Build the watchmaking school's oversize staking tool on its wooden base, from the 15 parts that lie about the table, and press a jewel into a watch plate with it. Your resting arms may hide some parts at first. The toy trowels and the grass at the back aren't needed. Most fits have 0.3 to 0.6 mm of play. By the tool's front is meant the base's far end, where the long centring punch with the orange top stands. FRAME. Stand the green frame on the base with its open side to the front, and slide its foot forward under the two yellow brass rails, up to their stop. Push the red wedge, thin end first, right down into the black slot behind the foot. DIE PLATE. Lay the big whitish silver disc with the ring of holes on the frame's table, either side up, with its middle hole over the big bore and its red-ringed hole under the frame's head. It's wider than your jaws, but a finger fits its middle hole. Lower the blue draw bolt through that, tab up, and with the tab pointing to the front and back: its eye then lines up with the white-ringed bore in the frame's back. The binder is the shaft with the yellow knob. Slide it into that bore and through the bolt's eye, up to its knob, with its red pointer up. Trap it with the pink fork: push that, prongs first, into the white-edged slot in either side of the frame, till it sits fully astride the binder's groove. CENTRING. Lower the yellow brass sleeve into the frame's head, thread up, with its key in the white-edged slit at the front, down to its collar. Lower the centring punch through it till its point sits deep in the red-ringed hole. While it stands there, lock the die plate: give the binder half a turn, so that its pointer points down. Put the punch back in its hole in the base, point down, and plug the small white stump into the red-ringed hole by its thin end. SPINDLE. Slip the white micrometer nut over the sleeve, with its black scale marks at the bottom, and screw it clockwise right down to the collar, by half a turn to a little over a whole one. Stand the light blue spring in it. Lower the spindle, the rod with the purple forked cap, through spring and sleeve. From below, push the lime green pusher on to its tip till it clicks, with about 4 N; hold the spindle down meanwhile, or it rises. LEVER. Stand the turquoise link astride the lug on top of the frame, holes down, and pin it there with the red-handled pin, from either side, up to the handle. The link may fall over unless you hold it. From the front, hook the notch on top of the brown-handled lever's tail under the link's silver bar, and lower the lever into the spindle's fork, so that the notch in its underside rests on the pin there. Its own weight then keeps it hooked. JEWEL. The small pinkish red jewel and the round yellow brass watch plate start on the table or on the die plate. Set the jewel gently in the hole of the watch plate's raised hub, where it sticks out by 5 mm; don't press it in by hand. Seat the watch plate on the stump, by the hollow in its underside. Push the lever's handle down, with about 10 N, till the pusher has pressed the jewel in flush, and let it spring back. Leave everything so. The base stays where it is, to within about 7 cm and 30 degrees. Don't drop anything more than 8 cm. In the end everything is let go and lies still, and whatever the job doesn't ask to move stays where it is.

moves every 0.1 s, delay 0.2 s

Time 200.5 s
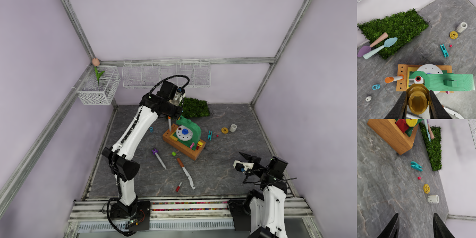C551 R581690335453546576520422560042 L499646380536578551583499444027

L508501506
L507500505
L506501503
L505501501
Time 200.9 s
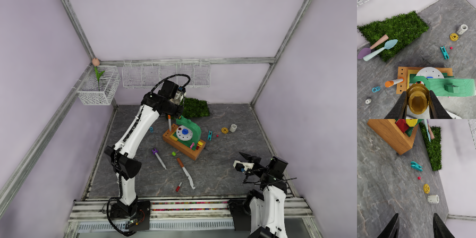C551 R581690335453546576520422560042 L500646382536578552583499444027

L505501500
L504501500
L504501500
L504501501
L503501501
L502501502
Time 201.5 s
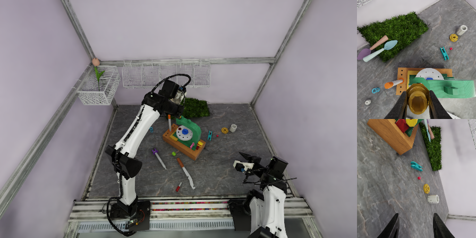C551 R581690335453546576520422560042 L501646382537578552582499443027

hold
hold
hold
L501500500
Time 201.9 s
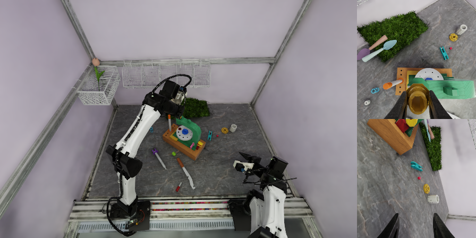C551 R581690335453546576520422560042 L501647382536578551582499443027

L502500499499501500500
L502501498
L501500498
L500503497
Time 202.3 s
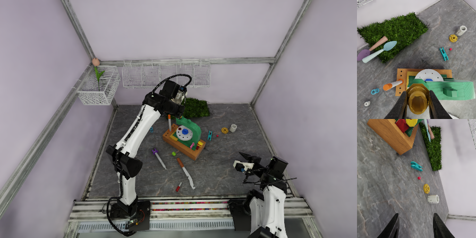C551 R581690335453546576520422560042 L502646383537577552582499443027

L499504497
L499505497
L499507496
L499507497
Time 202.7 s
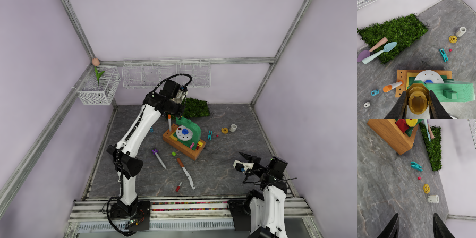C551 R581690335453546576520422560042 L502646383537577552582499443027

L499508497
L499505497
L499505496
L498504496
L498504495
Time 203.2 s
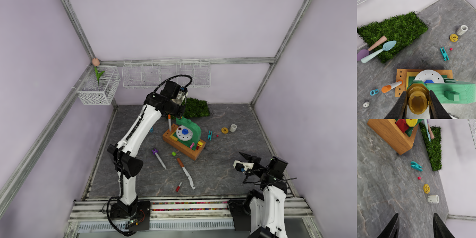C551 R581690335453546576520422560042 L502648383537577552582499443027

L497505493
L496506493
L497507493
L497507493
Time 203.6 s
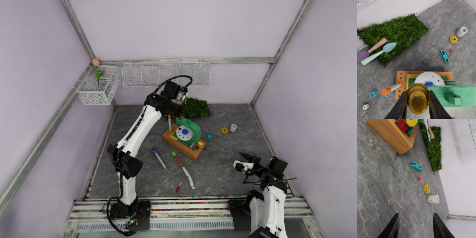C551 R581690335453546576520422560042 L503648384537576553582499443027

L500500500500500500500
L500500500
hold
hold
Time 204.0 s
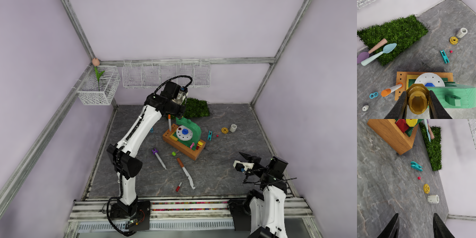C551 R581690335453546576520422560042 L503648384538576553582499443027

L500499499
L500497498
L499497495498501500500
L496498491497501501500
L495501490496501502500
L495503489495501502500
L496502491496501502500
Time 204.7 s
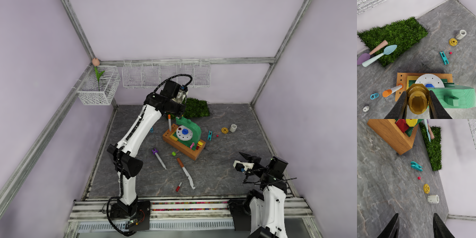C551 R581690335453546576520422560042 L503646384538576553582499443027

L497503493497500501500
L498504494497500501500
L498504495497501501500
L498505495497501501500
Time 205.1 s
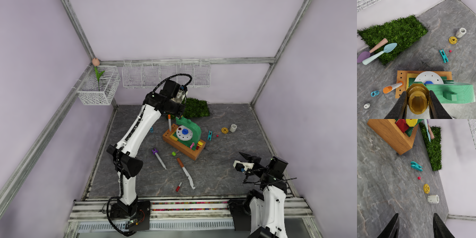C551 R581690335453546576520422560042 L502646383537576553582499443027

L499504495497501501500
L499503496
L500502497
hold
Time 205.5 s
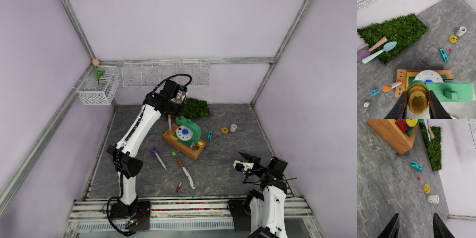C551 R581690335453546576520422560042 L502647382537578551582498443027

hold
hold
hold
L499500501
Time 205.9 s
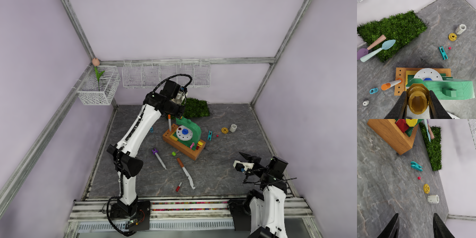C551 R581690335453546576520422560042 L502647382537578550582498443027

hold
L499500502501499501500
hold
L499500502
L499500503
L499500502
L499499502
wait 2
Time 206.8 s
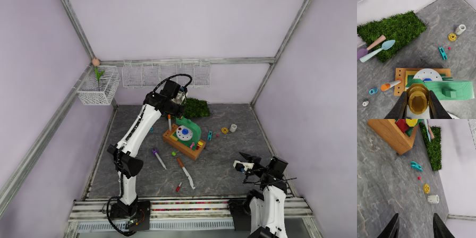C551 R581690335453546576520422560042 L502647382537578550582498443027

hold
hold
L501501500
L502501501501501499500
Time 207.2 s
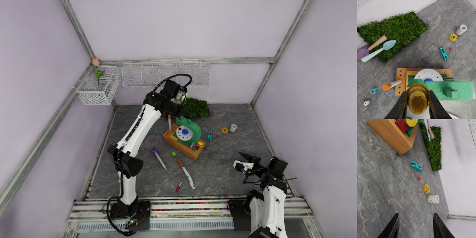C551 R581690335453546576520422560042 L502647382536578551582498443027

L501503501
L501504501
L500504500
L500501499
L498502497
L497503496
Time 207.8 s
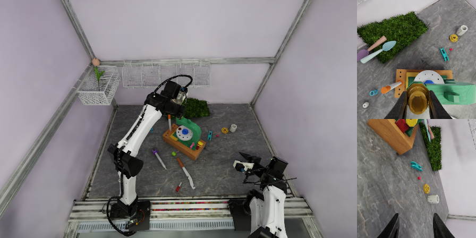C551 R581690335453546576520422560042 L503648383537577552582499443027

L500500500
L500500500500500500500
hold
L499501499
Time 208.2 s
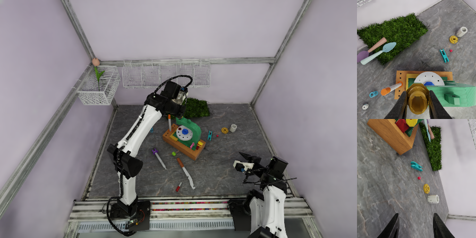C551 R581690335453546576520422560042 L503648384537577552582499443027

L500501498
L500501498
L499500497
L497499496498500501500
L495499494
L494498493
L493498493498500501500
L493497493
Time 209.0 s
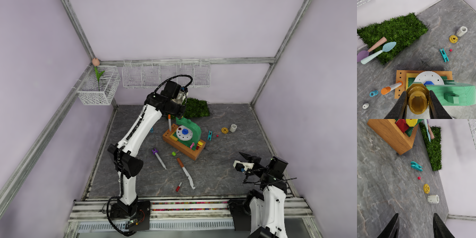C551 R581690335453546576520422560042 L503648383537577552582499443027

L494496493
L494496493
L494496493
L493496493
L494496493
L495496493
L496496493
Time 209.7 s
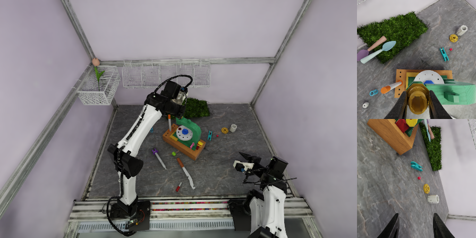C551 R581690335453546576520422560042 L502648383537578551582498443027

L497496496
L499495498
L500496499
L502496501
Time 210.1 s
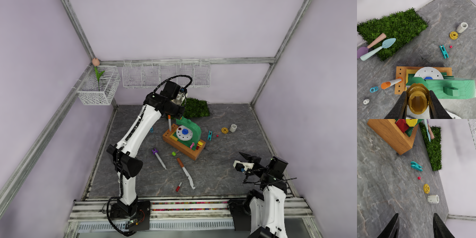C551 R581690335453546576520422560042 L501648381536579549582498443027

L502496503
L502496503
L502496503
L502496503
L502496503
L502497503
L502498502
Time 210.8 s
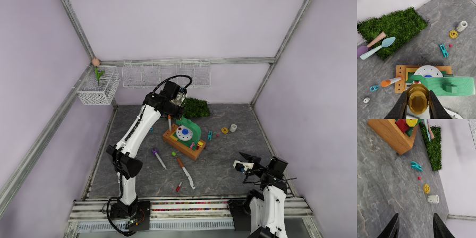C551 R581690335453546576520422560042 L501648380536579549582498443027

L501500502
hold
hold
hold
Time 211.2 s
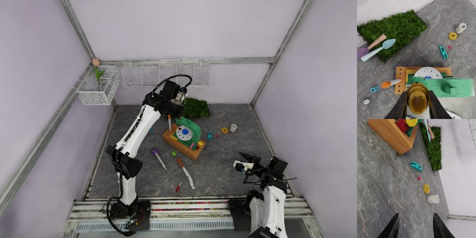C551 R581690335453546576520422560042 L501647381537578550582498443027

hold
hold
hold
hold
L500502500
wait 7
L501502501
L501504501
L501505501
L501506501
L500505501
L501502501
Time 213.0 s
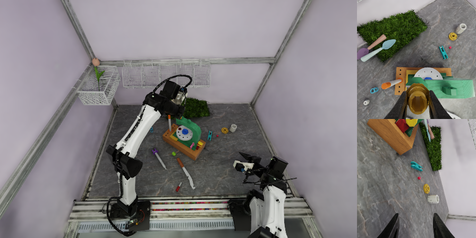C551 R581690335453546576520422560042 L502648381536579550582498443027

L500502500
L499503499
L499504499
L499504498
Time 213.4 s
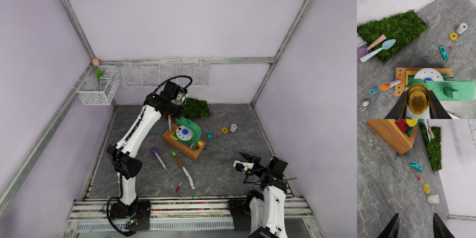C551 R581690335453546576520422560042 L502648382537578551582499443027

L499505499
L499506499
L500507499
L500508500
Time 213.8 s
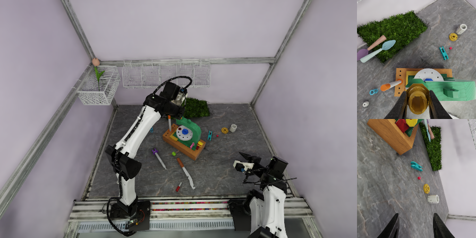C551 R581690335453546576520422560042 L502648382537577551582499443027

L500509500499500500500
L500510500
L500512500
L500512499
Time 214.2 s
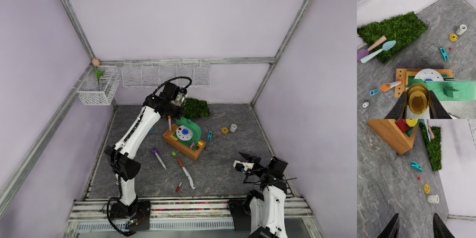C551 R581690335453546576520422560042 L501649382537577552582499443027

L501508499
L501504499
L500500499
L500498499
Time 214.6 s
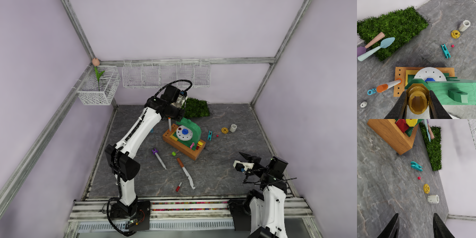C551 R581690335453546576520422560042 L502654382536579550582499443027

L500499499
L500499498
L500500498
L500500498
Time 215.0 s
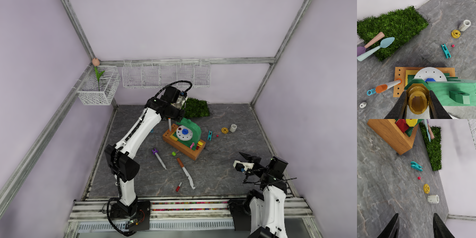C551 R581690335453546576520422560042 L502654382536578550582499443027

hold
L500500499
L501500499
L501501499
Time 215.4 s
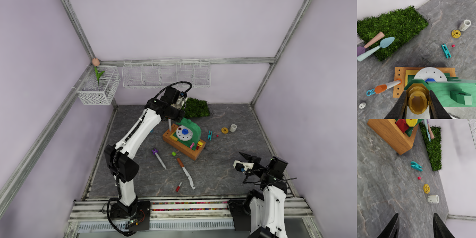C551 R581690335453546576520422560042 L502655382536578551582499443027

L500501499
L500501499
L500500498
L500500498
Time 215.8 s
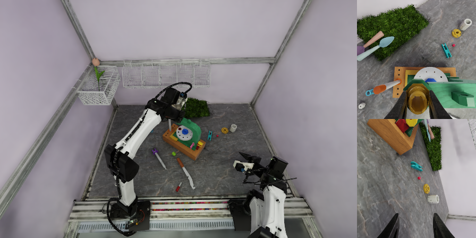C551 R581690335453546576520422560042 L502656382536579550582499443027

L500501498
L501503499
L501504499
L501506499
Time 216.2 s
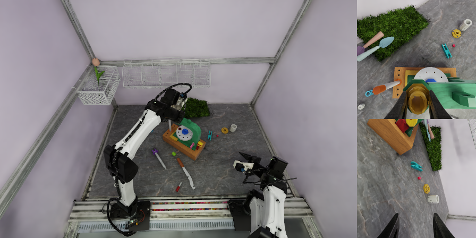C551 R581690335453546576520422560042 L501656382537578551582499443027

L500507499
L500507498
L500507498
L500508499
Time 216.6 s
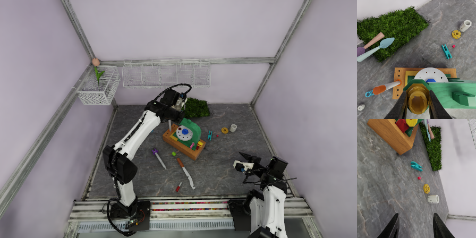C551 R581690335453546576520422560042 L501656382537577552582499443027

L500507499497500501500
L500507498497500501500
L500507498497500501500
L500507499
L500507498
L500507498
L500507498
L500506499
L500506499
L500506498
L500506499
L500500500500500500500
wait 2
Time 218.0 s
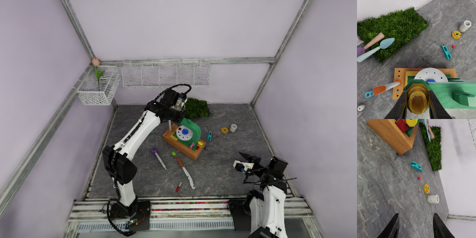C551 R581690335453546576520422560042 L501656382537577552582499443027

hold
L500500500500500500526
L500500500500500500526
L500498502501500500515
L500493503504499499500
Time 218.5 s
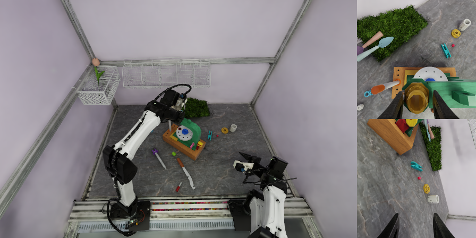C551 R581690335453546576520422560042 L502658381537579549581498442052

L500493503504499499500
L499493503503499499500
L499493503503499499500
L499493503503499500500
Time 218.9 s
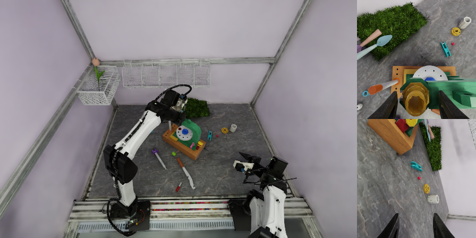C551 R581690335453546576520422560042 L502658381537578550581498442052

L499494502
L499494502
L499494502
L500495501
L500495500
L500495499
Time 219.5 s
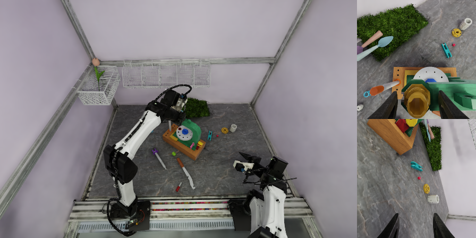C551 R581690335453546576520422560042 L502658382537578551582499442052

L499496499
L500496499
L500496499
L500498500
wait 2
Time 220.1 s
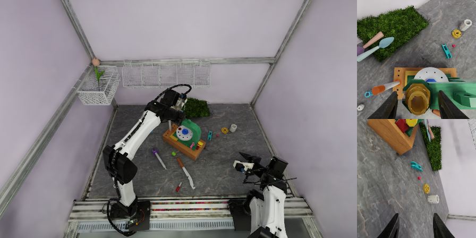C551 R581690335453546576520422560042 L501657382537577552582499443052

hold
L499498497
L497497495499500500500
L493493490498500501500
L490490486497500502500
L490481483498500501500
L490472483501501499500
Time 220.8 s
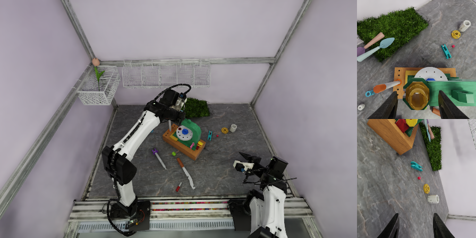C551 R581690335453546576520422560042 L501655380537577551582499443052

L485465479507501495495
L481462475511502492495
L478474482514502490490
L482486494516503488492
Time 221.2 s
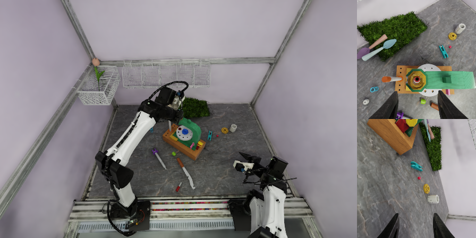C551 R581690335453546576520422560042 L496645374540573556582499443048

L487502507516503488495
L492510515516504489500
L494510519518505488500
L493506520520505488500
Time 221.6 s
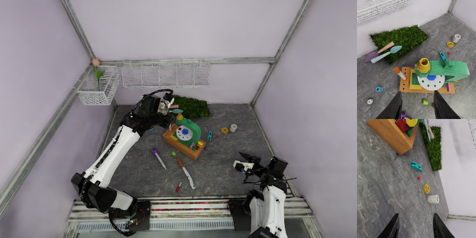C551 R581690335453546576520422560042 L487645371547558566583498444040

L493502520522505488500
L493500520522505488500
L496502522522505489500
L497504523521504489500
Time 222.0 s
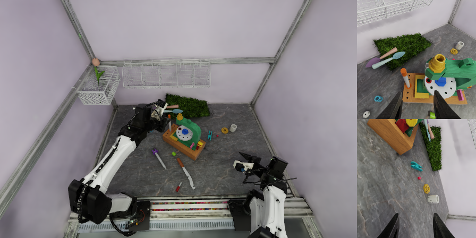C551 R581690335453546576520422560042 L482652376552543574583498444040

L501506525518504491500
L503507526516503492500
L505508524512503494500
L505514518507502495500
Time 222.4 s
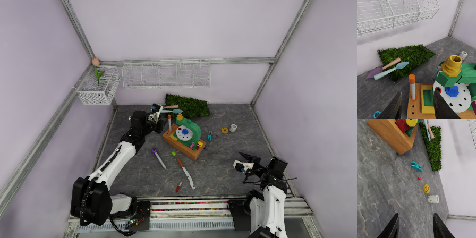C551 R581690335453546576520422560042 L480655381555528579582500443040

L504514513503502497500
L503514510501502498500
L503516509
L502519507497501499500
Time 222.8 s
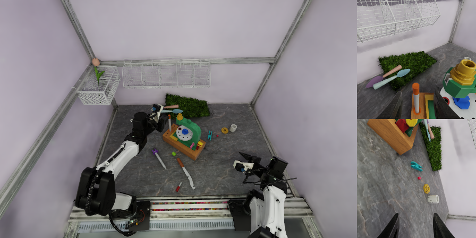C551 R581690335453546576520422560042 L481657385556522580581502442040

L502522507496501499500
L502523506495501499500
L502524506495501499500
L501522505496501499500
